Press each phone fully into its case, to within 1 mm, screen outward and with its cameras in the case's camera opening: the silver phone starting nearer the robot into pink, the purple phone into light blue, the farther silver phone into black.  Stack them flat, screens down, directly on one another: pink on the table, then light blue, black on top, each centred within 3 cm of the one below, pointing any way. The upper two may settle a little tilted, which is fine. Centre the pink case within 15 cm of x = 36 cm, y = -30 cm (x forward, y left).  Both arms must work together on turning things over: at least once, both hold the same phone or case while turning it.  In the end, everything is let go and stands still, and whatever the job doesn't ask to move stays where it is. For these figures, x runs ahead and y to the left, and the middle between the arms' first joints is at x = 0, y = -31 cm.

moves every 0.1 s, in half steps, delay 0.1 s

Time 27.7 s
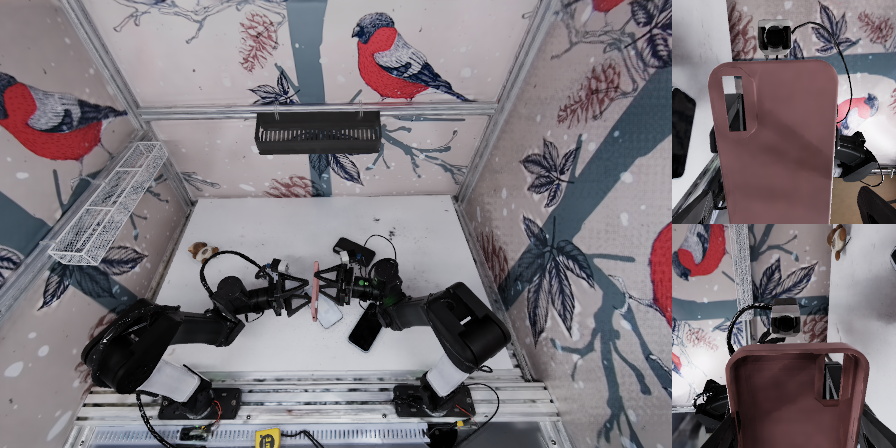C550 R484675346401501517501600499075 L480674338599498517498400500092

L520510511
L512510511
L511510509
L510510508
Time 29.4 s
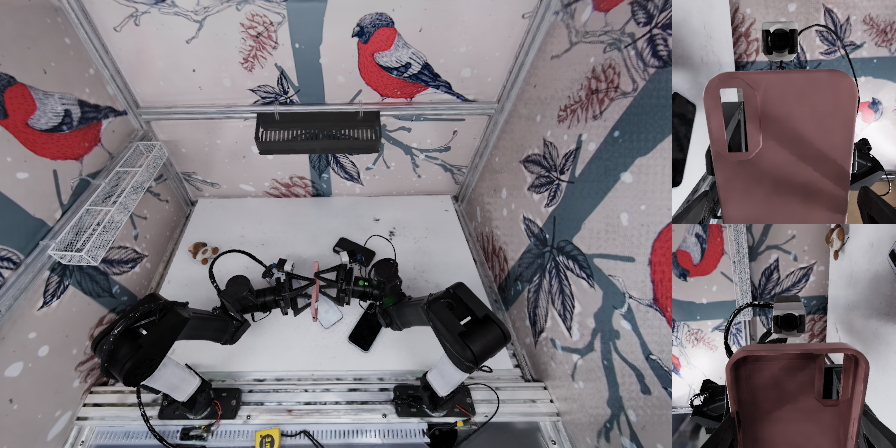C550 R484676346401501517501600499075 L484675339598499518499400501091

L500500500502500499488
L500496500502500499488
L499494498503500498488
L499494498503500498488
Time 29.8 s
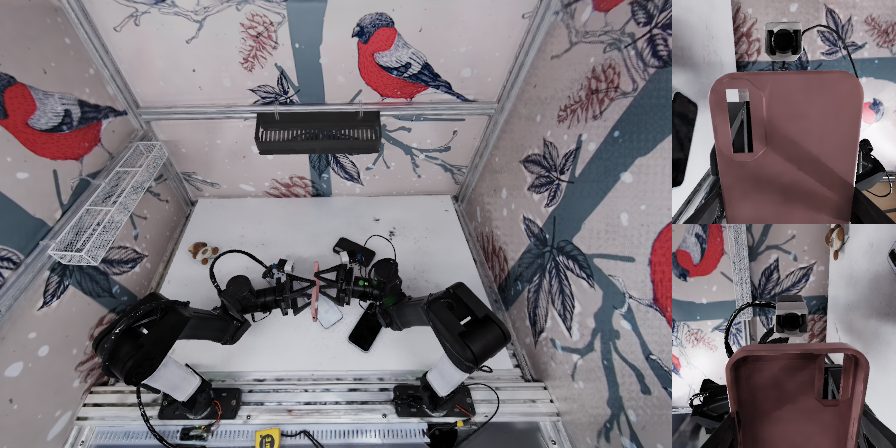C550 R484676346401501517501600498075 L484675339598499518499400502076

L499496498502500499488
L499496498502500499494
L499498498502500499494
L499498498502500499494
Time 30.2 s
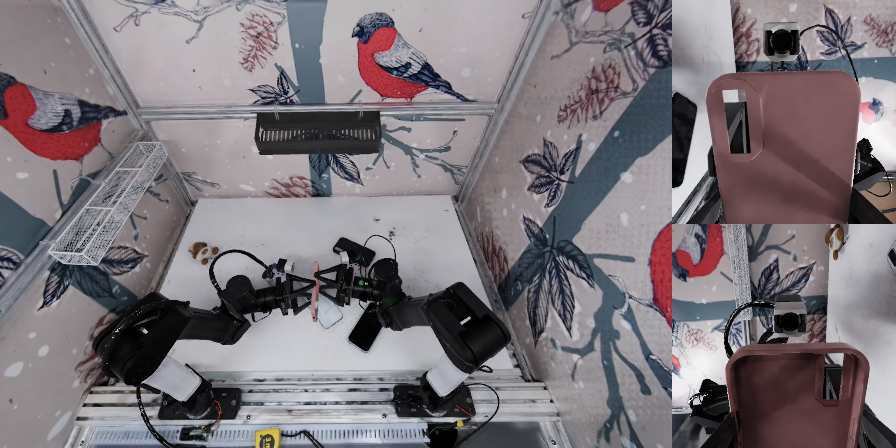C550 R484676346401502517501600498075 L484675339598499518499400501074

L499496498502500499504
R502498499500500500518
R502498499500500500518
R500498500500500500513
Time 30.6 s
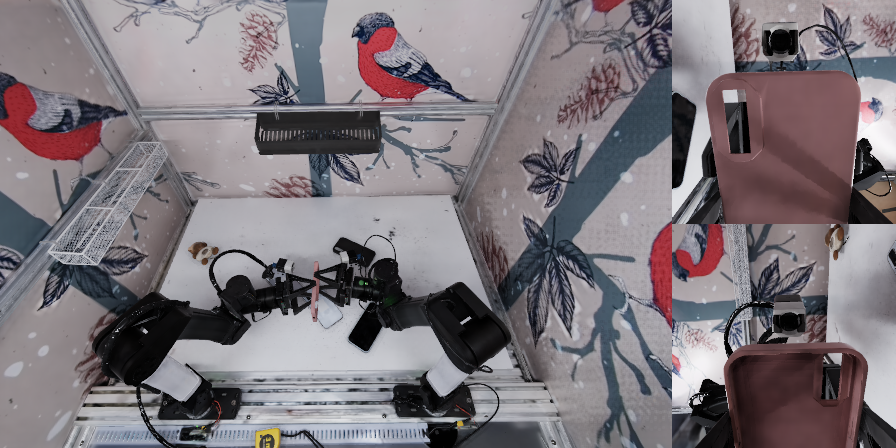C550 R484675346401501517501600499085 L484675339598499518498400500074

hold
L499506498
L499506498
R510504500 L499506498
R519504499 L499506498
R542506498495506496500 L502510499492498506500
R561510494493510493500 L503514501487496509500
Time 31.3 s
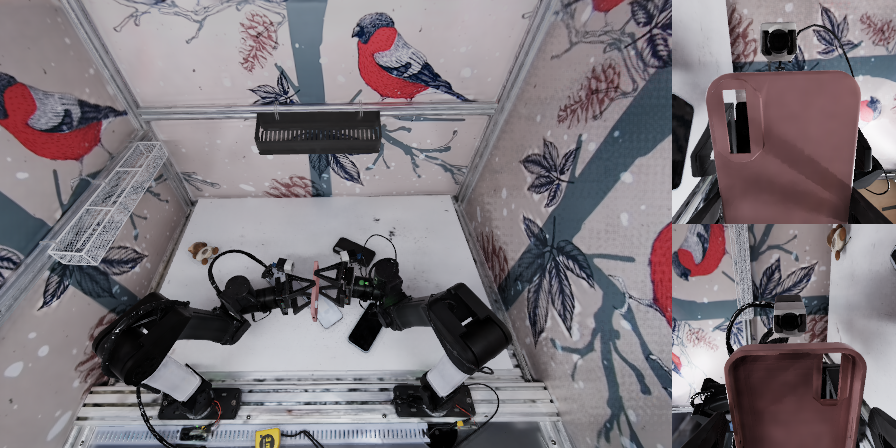C550 R484675346401501517501600499092 L484675339598498518498400500074

R580522489486520483500 L507524503472488519500
R582534485480528475500 L511534502460484530500
R580548479473534465500 L513550505450480544500
R578564483466538458500 L514562513444474553500
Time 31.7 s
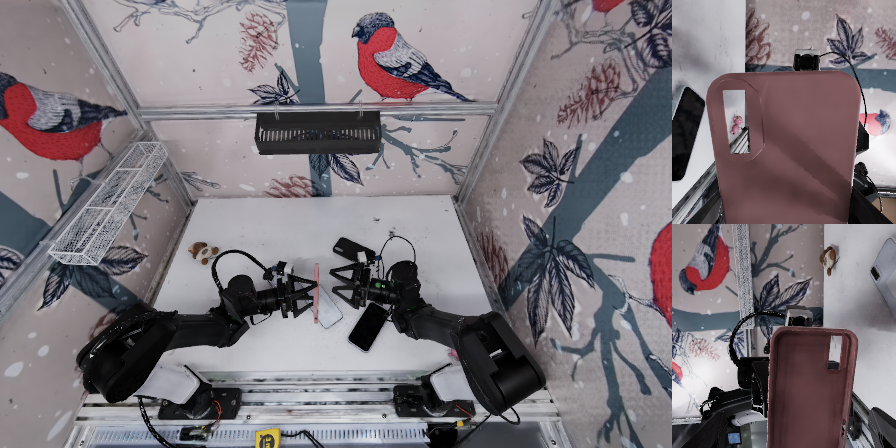C550 R496672344404505527505600498092 L485676339597508522505401511074

R583582486459542448500 L512578514442472567500
R587598489452544441500 L506592508439470577500
R595598486449544433500 L499596503443472586500
R602588483452542426500 L492598498447472592500
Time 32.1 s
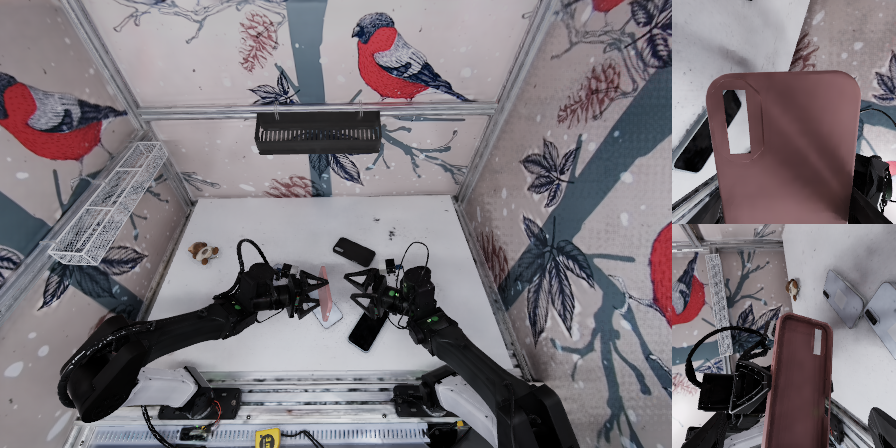C550 R507675341414527544522596485092 L490681341588538527528410534074

R611586474451538419500 L485606493453476601500
R618588467450532413500 L476610490456478606500
R622588459446526408500 L468604486465484607500
R626584454447520405500 L461594483471486610500
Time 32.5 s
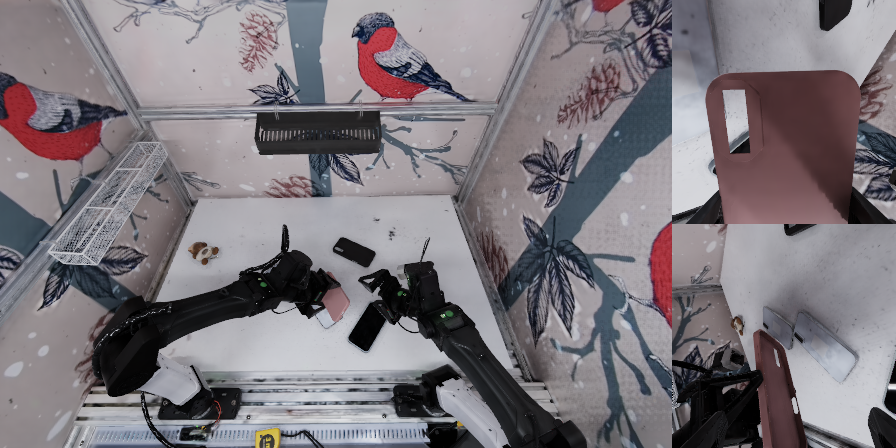C550 R521681340438560551548580464092 L495690343562574524556436552075

R627578451444512405500 L456586479479492610500
R629572447444506405500 L451578478483496609500
R623560449446500411500 L440570483487498597500
R617550448448496414500 L432560489490498584500
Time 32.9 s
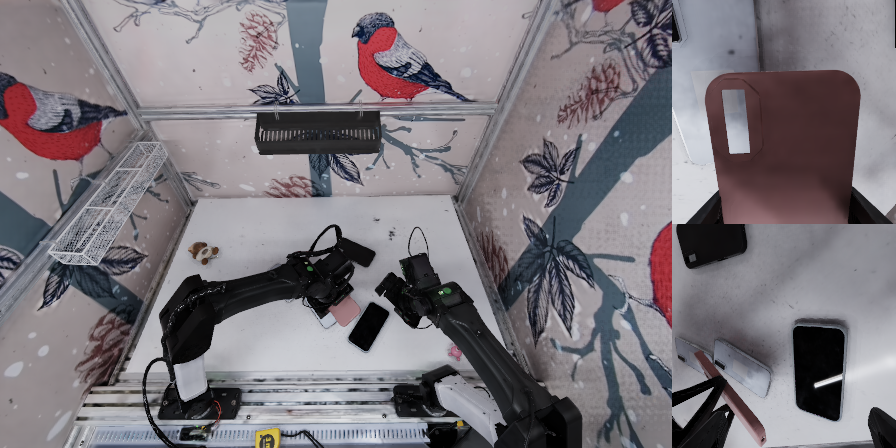C550 R535689337473589536572543446092 L499701344524595519577469556075

R596536453458494432500 L425544491491498565500
R578526461465494446500 L432530493493498546500
R555516467476496465500 L444516490493500532500
R536508475481498476500 L456510489493500525500
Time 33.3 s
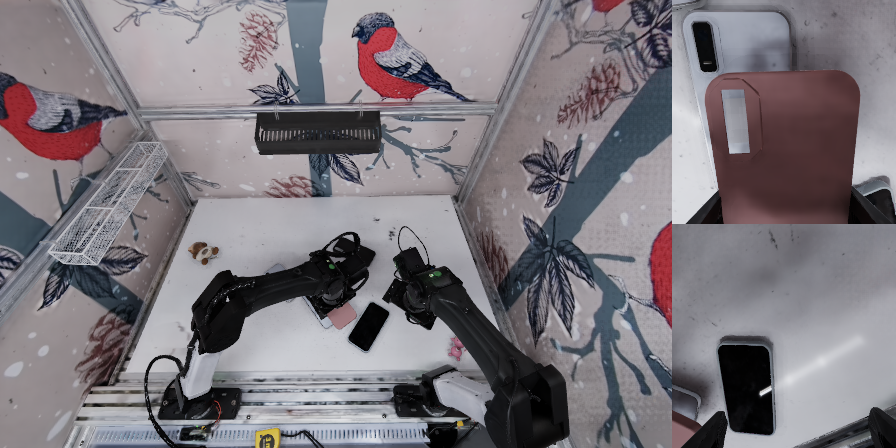C550 R547694333501598521582511444092 L495708345502598518582488556075

R525506480485500486500 L465508488493500522500
R520506484488502489500 L468508488494498519500
R517506483489502491500 L468508488494498519500
R517506483489504491500 L468510488494498519500
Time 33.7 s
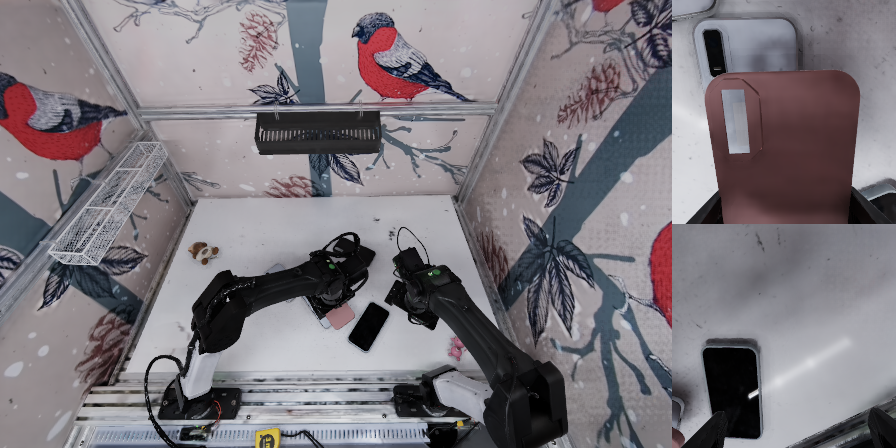C550 R549694332505598519584506445092 L494708345499598518582490556075

R514506485490502492500 L472508488494498516500
R510504490492502496500 L478506489495498513500
R507502495 L482502491496498508500
L488500494
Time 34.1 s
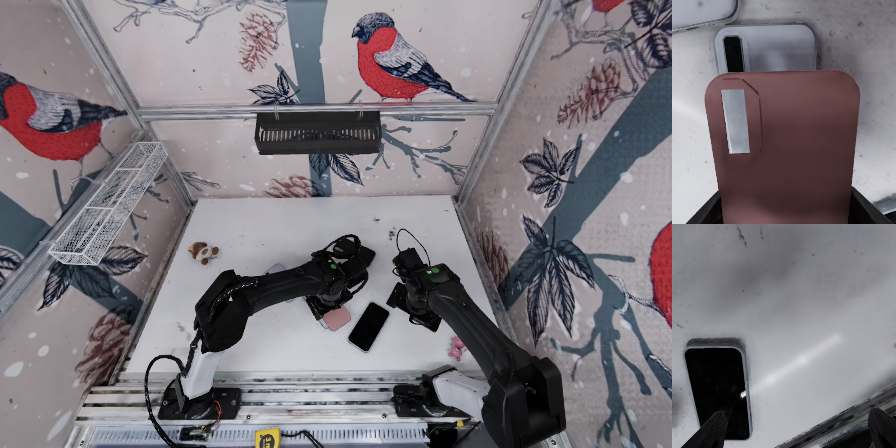C550 R550695330508599514583501444092 L491709344493598516583496556075

L495500496
hold
hold
hold
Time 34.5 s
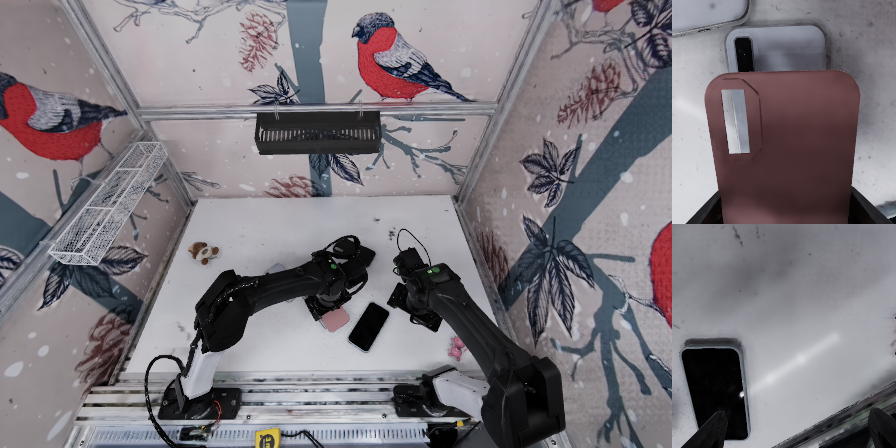C550 R551695330508599513583500444092 L490709343492598515583498556075

hold
L494506509
L486512519
L478520528500498500500
L473526535
L477526533502498499500
L485528525
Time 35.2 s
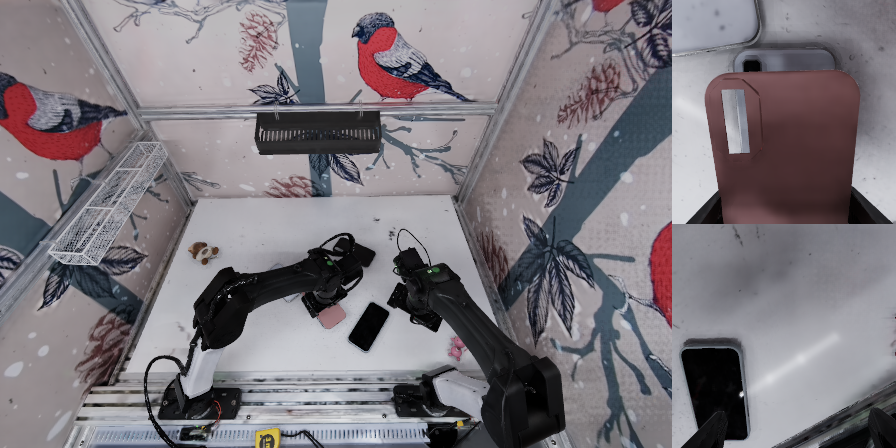C550 R551695330508599513583500444092 L486711346491598515581499559075

L493530517
L499526513
L500526510
L498528508
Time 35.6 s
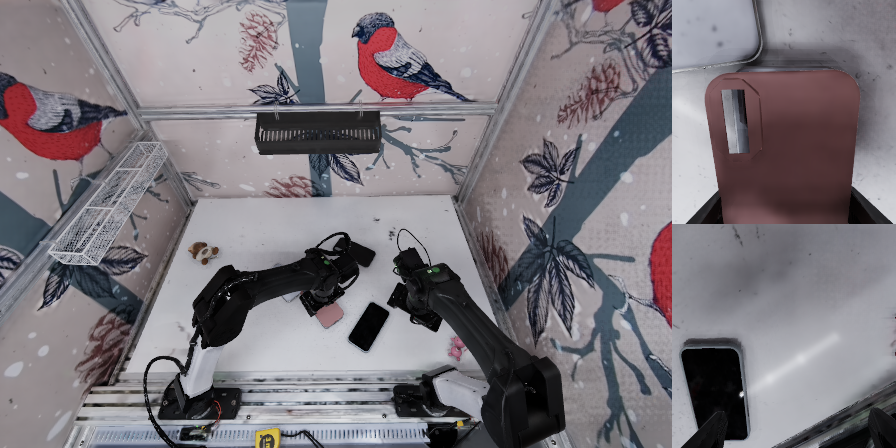C550 R551695330508599513583500444092 L485713348491598515580498559075

L497528507
L497528507
L497524507
L497522507
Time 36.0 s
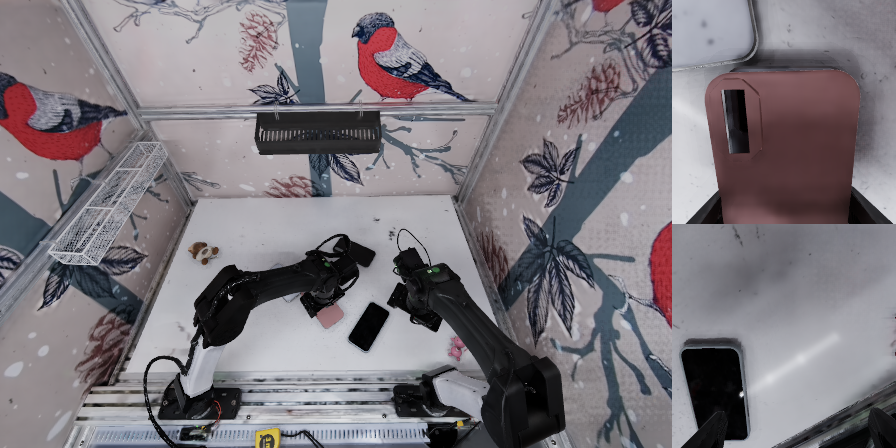C550 R551695330508599513583500444092 L485716348491598515581498559075

L497518507
L497516507
L496514505
L496514505
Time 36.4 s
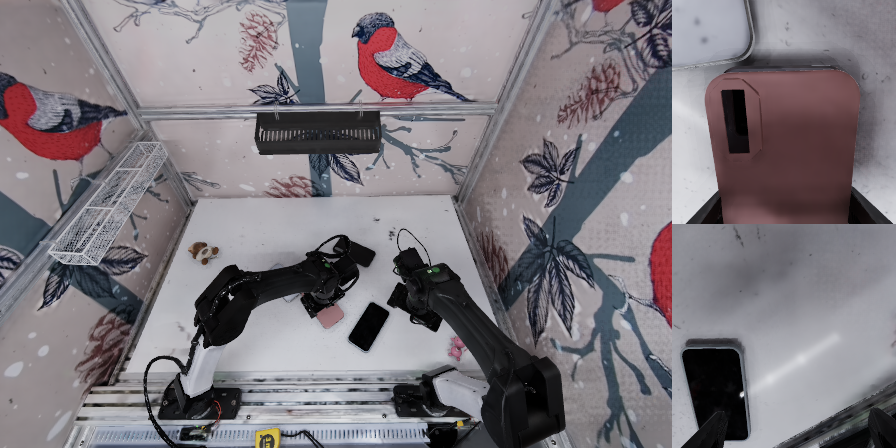C550 R551695330508599514583501444092 L486716349492598516581497559075

L495514506
L495514506
L495512503
L498506501
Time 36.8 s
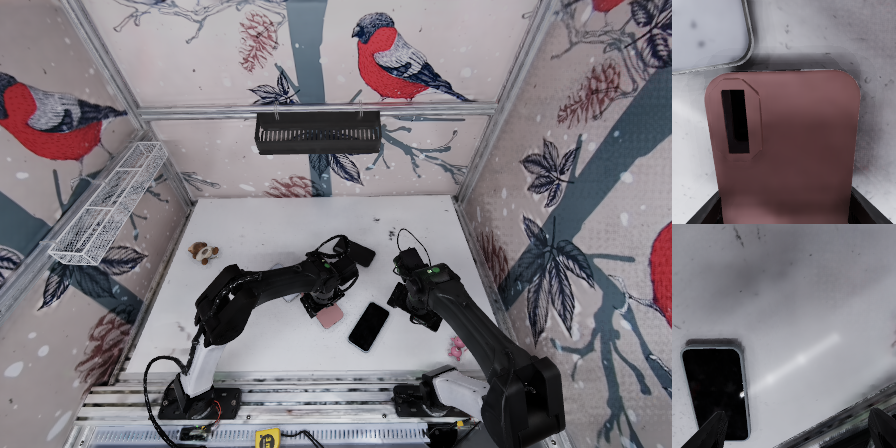C550 R551695330508599514583501444092 L485718349491598516581498559075

hold
hold
hold
hold
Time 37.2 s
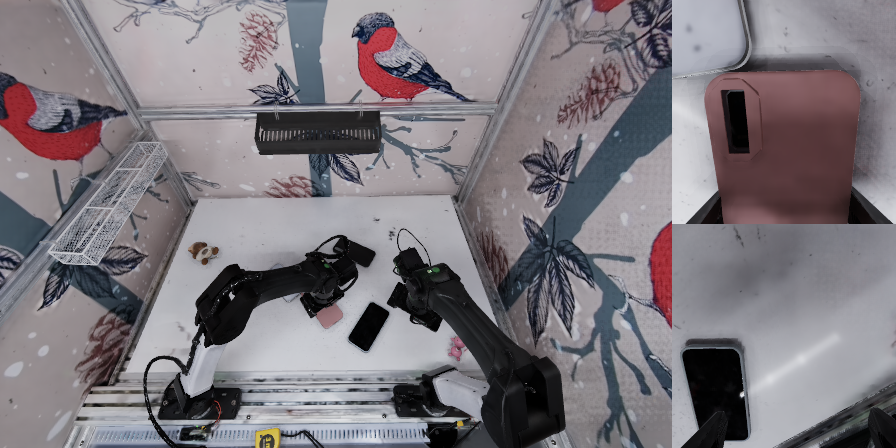C550 R551695330508599514583501444092 L485718349491598516581498558075

L500502500
hold
L500506500
L499510498
L497518495497500502500
L492524491493500505500
L489530488492500506500
L487536485491500508500
L485536486490500507500
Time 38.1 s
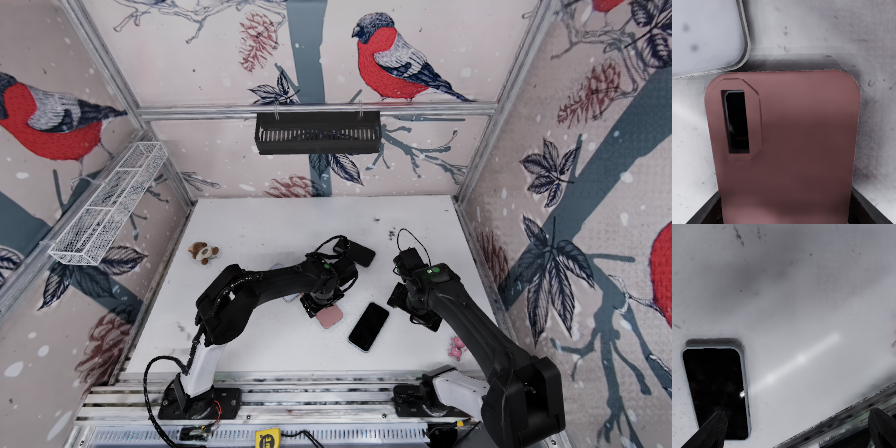C550 R551695330508599514583501444092 L485719349491598516581498558075

L483540483490500510500
L481540479488500511500
L480544478486500512500
L480544478486500512500
L476548475486500512500
L475552474485500513500
L475552474485500513500
L475552474485500513500
L475552474485500513500
L475552474485500513500
L475552474485500513500
L475552474485500513500
L475552474485500513500
L475552474485500513500
L480544478486500512500
L483534483490500510500
L489510488493500505500
L497488495497500502500
L502464503498500501500
L510442510500500500500
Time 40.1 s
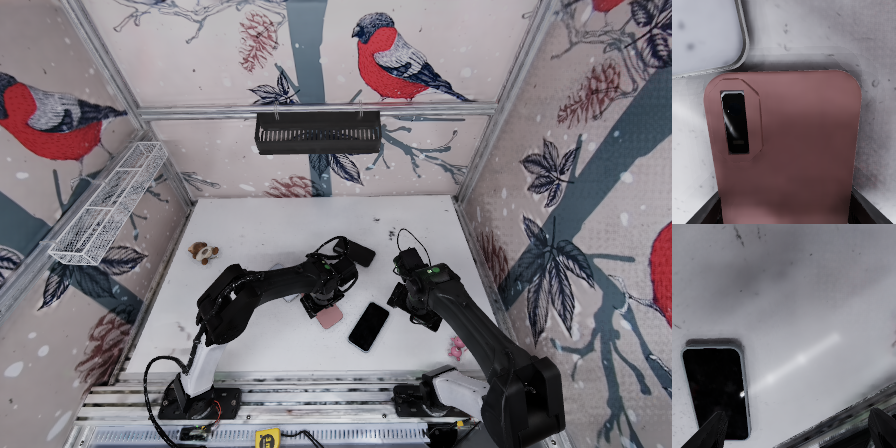C550 R551695330508599514583501444092 L485719349491598515582498558075

L530432533
L546432553
L534452542
L524478535
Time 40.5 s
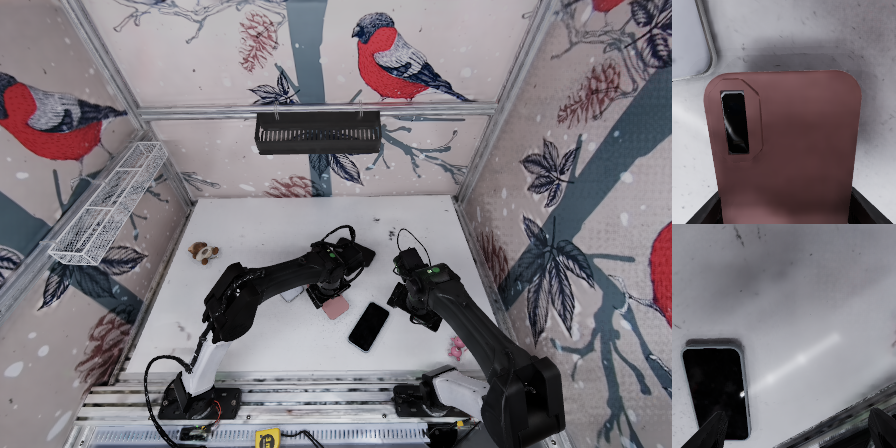C550 R551695330508599514583501444092 L491712355493598517581496558075

L515492526496500505500
L518494526
L514502520
L504504509
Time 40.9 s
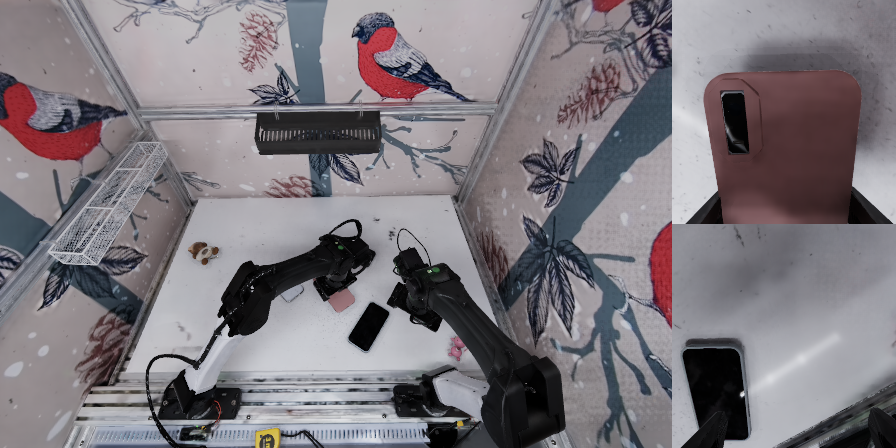C550 R551695330508599514583501444092 L495714360491598516581498558075

L503504508
L506506508
L506508508
L505510507
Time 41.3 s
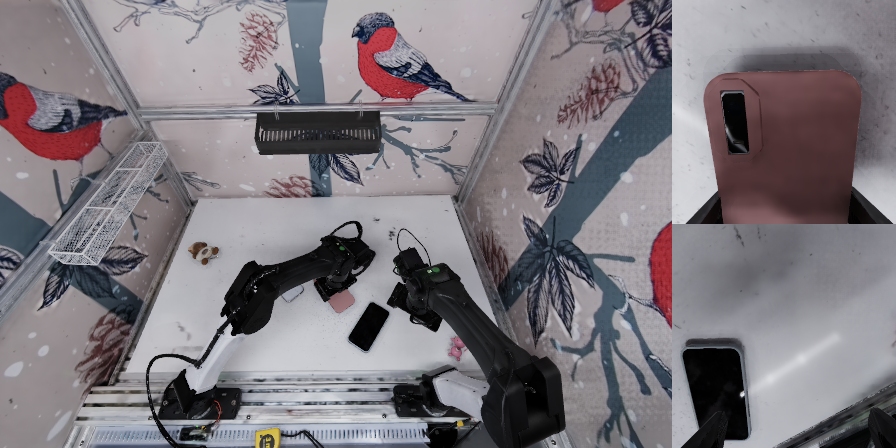C550 R551695330508599514583501444092 L495716360490598515582499558075

L505508507
L506506508
L506504508
L505502507
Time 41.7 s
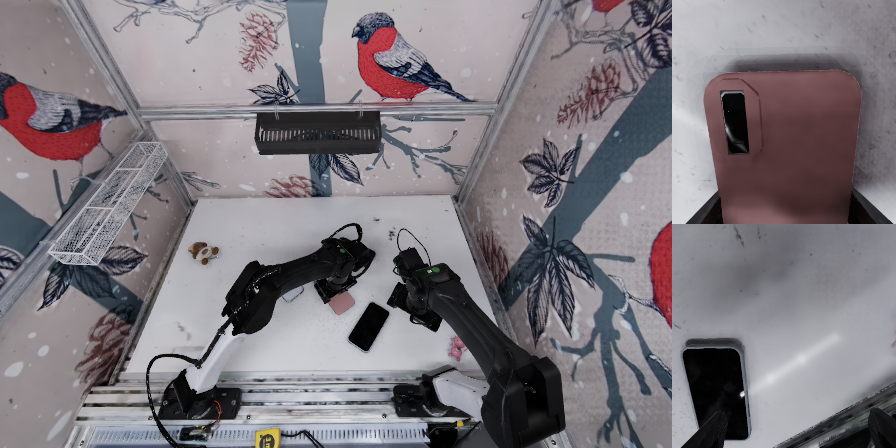C550 R551695330508599514583501444092 L495719360490598515582499558075

L505500507
L505498507
L505498507
L503496505
L503498505
L503498505
L503498505
L502498503
L503496505
L502498503
L502498503
L502498503
L502498503
L502498503501500497514
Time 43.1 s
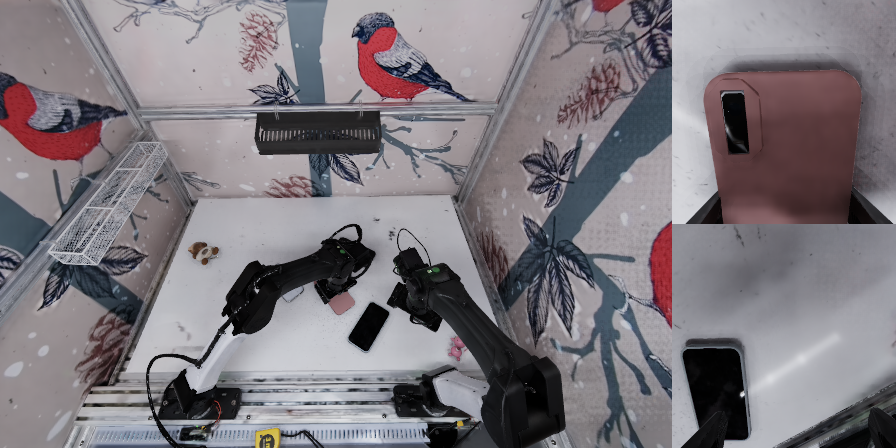C550 R551695330508599514583501444092 L495720360490598515582499558075

L502498503501500497513
L502496503501500497509
L496498498
L495498496
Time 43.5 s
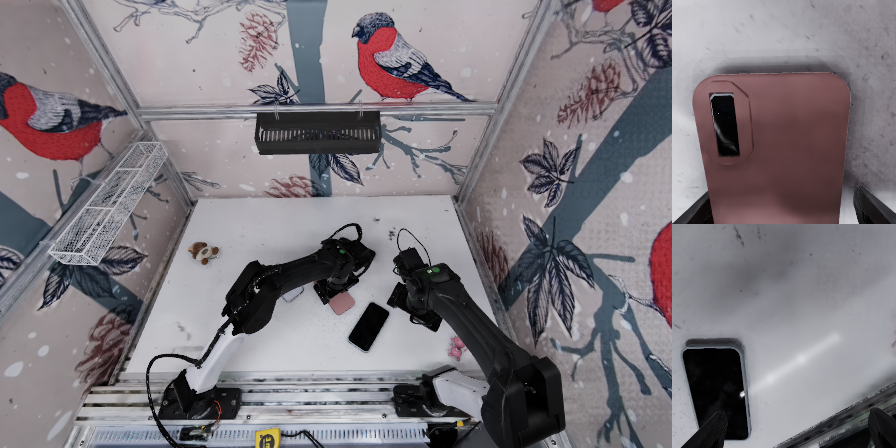C550 R551695330508599514583501444092 L496720361492598516581497558087

L495498496
L495498496
L495498496
L497498495
L498498497
L499488498
L499478498
L497456495
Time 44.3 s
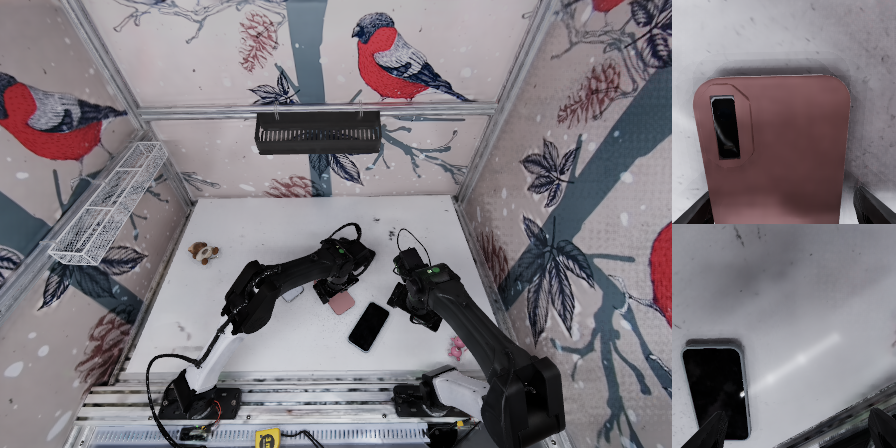C550 R551695330508599514583501444092 L495720362492598516581497558087

L497436492502500496500
R478508500 L493414486509498482506
R457516501 L485398479514496468506
R415534500 L474390469522494451500
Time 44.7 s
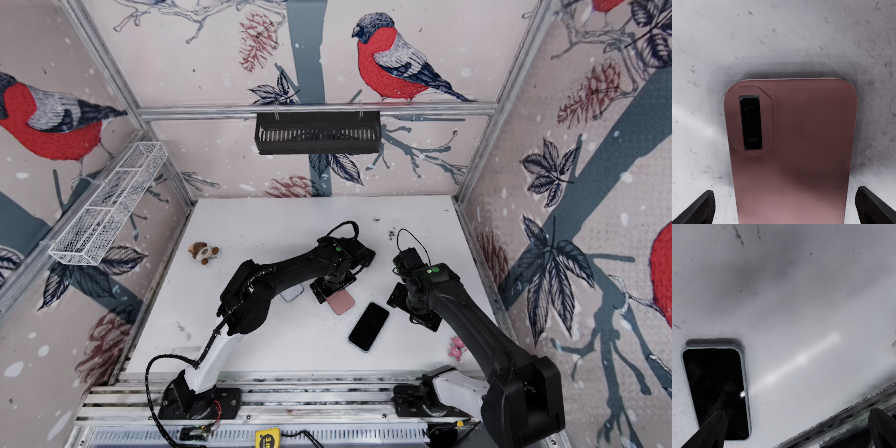C550 R549695330508599513583501445092 L492715359493599516581497558090

R385546502 L476390473532494437500
R376558503503508498500 L478390472537494423500
R379560508506514498500 L485382474543496414500
R411552515510518500500 L490370478550498407500
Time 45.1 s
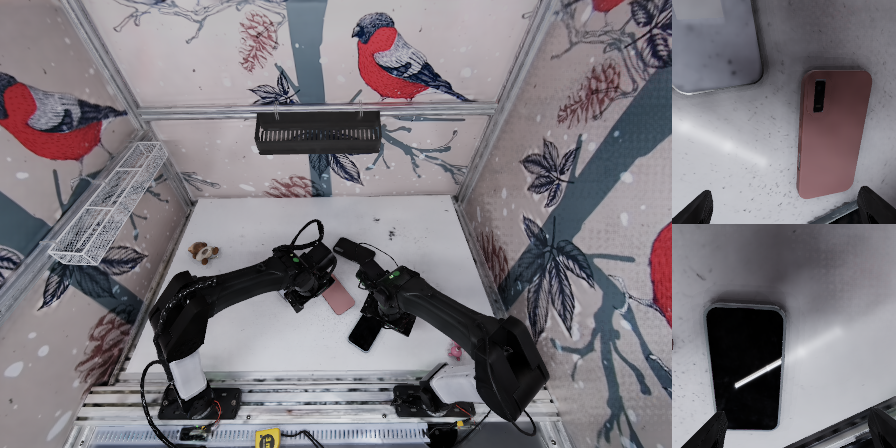C550 R531704328509599509587497450092 L479701350515595526576472559092

R436544520514518503500 L490360478555500404500
R468530517514514503500 L492356478557504407500
R487524514510510500500 L491354480558506411500
R499518506506506498500 L501370487551508426500
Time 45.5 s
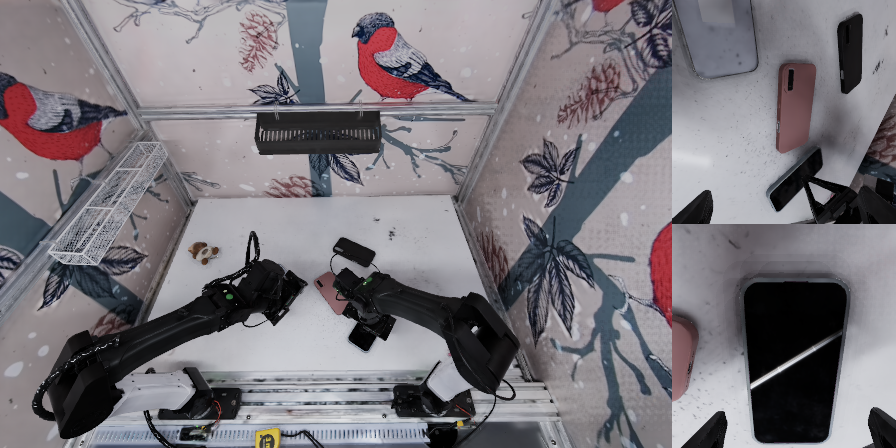C550 R521710330507599512584500445092 L468687342549574547556433549092

R509516499504504495500 L507388493541508440500
R512514496502502492500 L521414502528508459500
R513512494502502492500 L526436506517508471500
R513510494502500492500 L527450508512506479500
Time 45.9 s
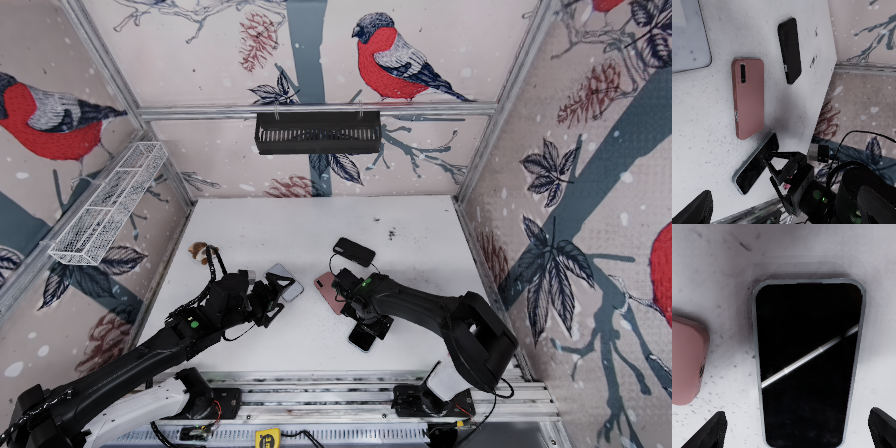C550 R520711331506599513583502444092 L465677339564552556539415535092

R513510494502500492500 L525456507510504483500
R513508494500500493500 L522460507509504484500
R508504497 L522462507509504484500
R506502498 L519464506508504487500
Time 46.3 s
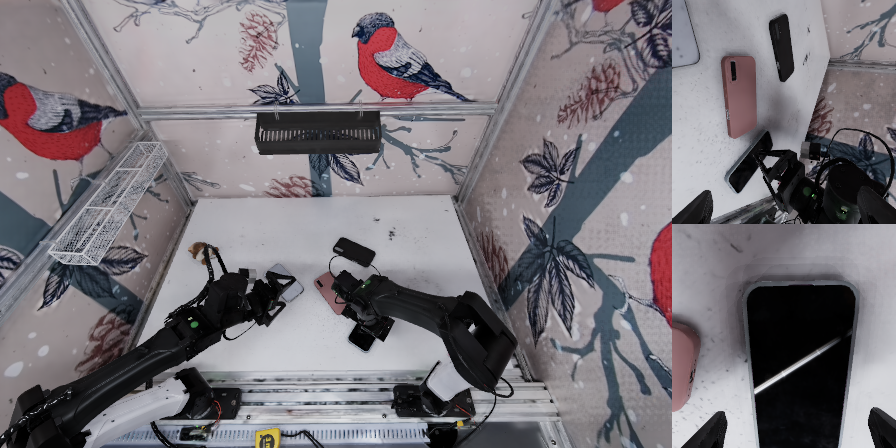C550 R521712331508599514583501444092 L466675339566550556536413534092

R503502498 L515472504508502490500
R502500496 L509480503505502494500
L507484503
L504490502
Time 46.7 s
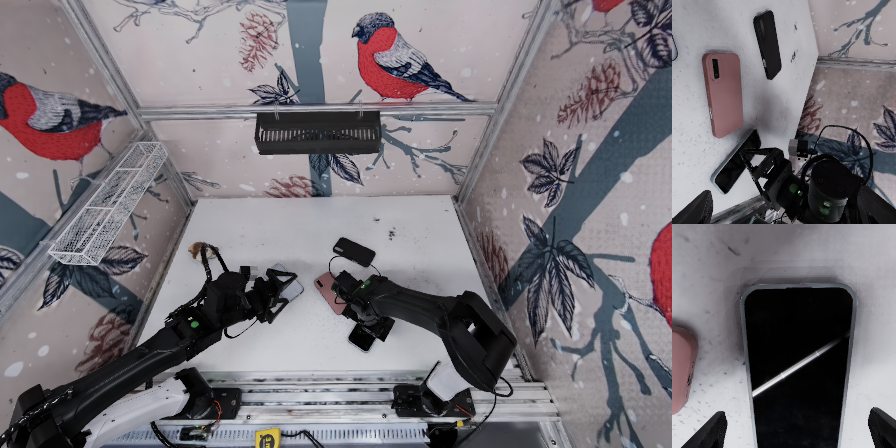C550 R521712331509599514583500444092 L468672340569545557533411531092

L501494502
L500494500
L500494500
L500496500
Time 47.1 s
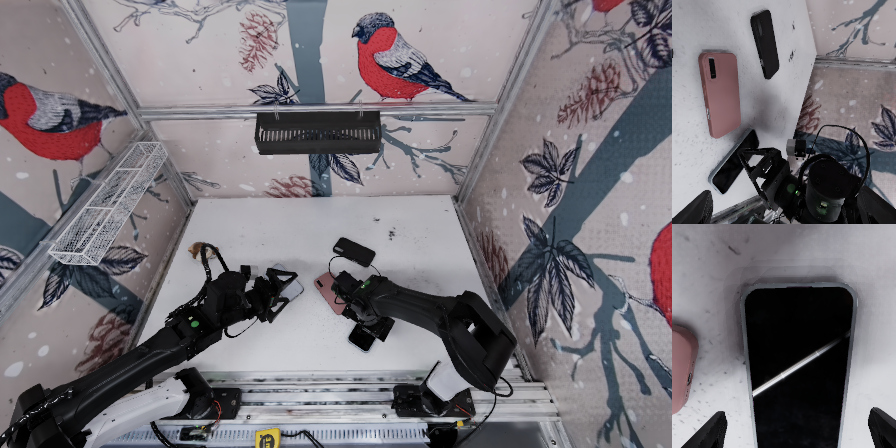C550 R521712331509599514583500444092 L468672340569544557532410531092

hold
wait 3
R499504498
R498506497
R497514492500502500500
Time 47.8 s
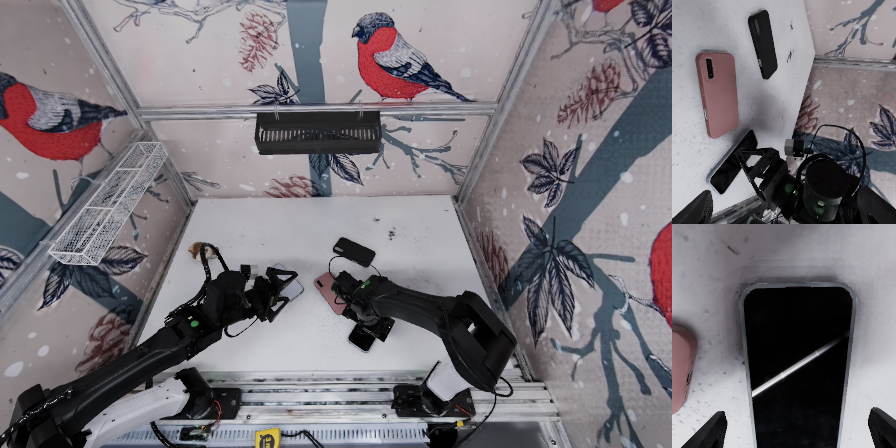C550 R521713330510599514583500444092 L468671340569544558532410530092

R496518491
R494522492
R493520497502504503500
R492514503502504503500
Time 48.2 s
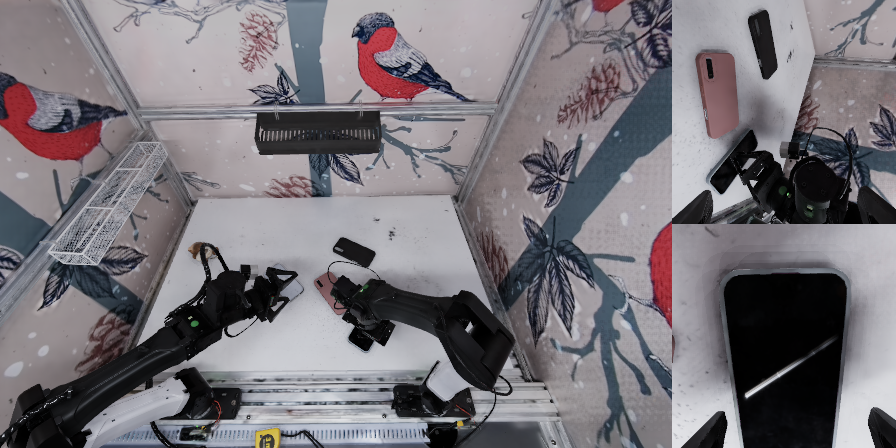C550 R522715328511599512583498444092 L468671340569544558532410530092

R492512506
R492514506
R493516505
R493518505
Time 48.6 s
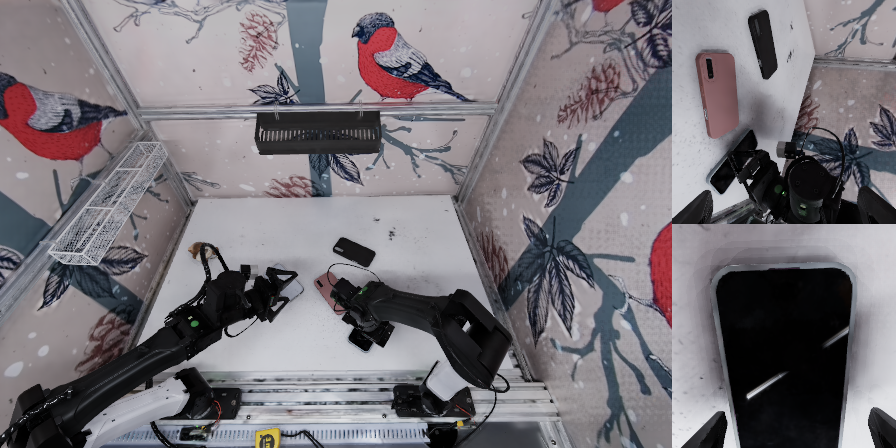C550 R522717328511599512582498442092 L468671340569544558532410530092

R493514505
R492512506
R492506506
R493504505
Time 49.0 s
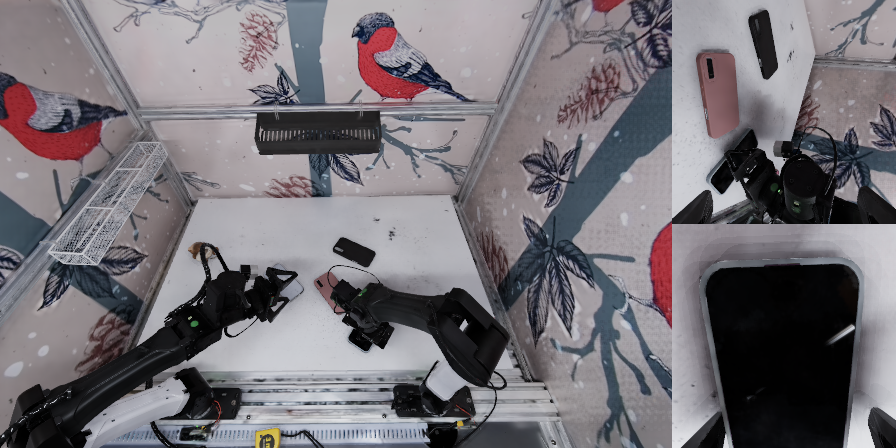C550 R522719328511599512582498442092 L468671340569544558532410530092

R493502505
R495502503
R495502503
R497502502
